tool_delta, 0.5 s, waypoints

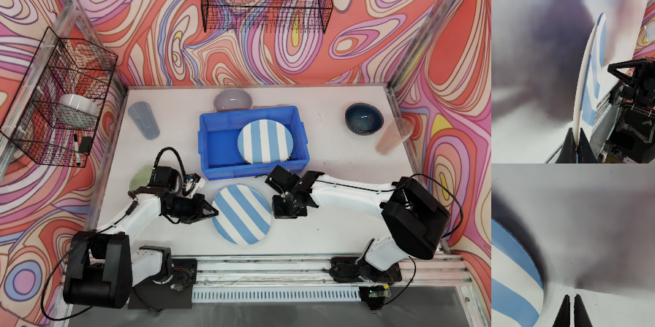R 107 870 285, -18 98 3, 98 18 4, 3. L -107 831 276, 79 61 4, 61 -79 5, 4. Camera 896, -1 88 48, 100 1 0

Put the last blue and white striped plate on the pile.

R486541464500499499499 L497564456486501500496
